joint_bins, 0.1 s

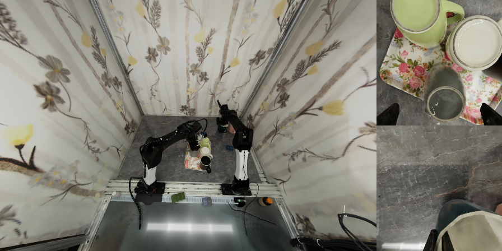R joints 5 132 122 -58 1 4, 539 -261 107, 37 1 -93, 0 -100 -1, 8. L joints -44 109 95 -59 9 25, 289 -11 134, 10 -29 -95, -95 -32 0, 91. Camera -148 49 877, 65 0 -76, 1 -100 2

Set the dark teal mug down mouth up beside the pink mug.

128 128 128 128 128 128 0 128 128 128 128 128 128 255
